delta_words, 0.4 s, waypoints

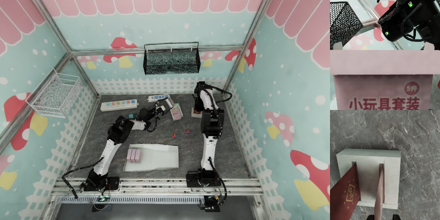R 231 830 621, 4 99 12, -15 13 -98, 14. L 9 742 620, 85 -36 39, 52 61 -59, 65. Camera 922, -2 80 60, 100 2 0

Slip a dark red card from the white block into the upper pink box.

R up 4 away 2 tipaway 1 close 1 L right 0 tipaway 0 close 4
